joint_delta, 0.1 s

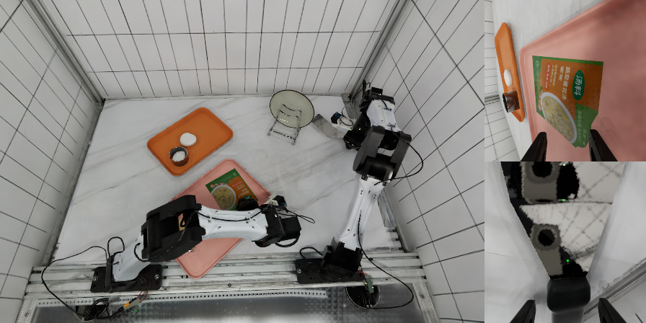R joints -23 144 125 -64 2 -69, 473 -503 22, 9 -9 -99, 73 -67 13, 58. L joints -79 129 92 -63 -50 -21, 202 -54 52, 72 24 -65, -56 -35 -75, 36. Camera -103 -25 847, 52 -3 -86, -4 -100 1

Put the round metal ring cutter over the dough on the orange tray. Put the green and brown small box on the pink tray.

R500501501500501500499 L479518563415530462501
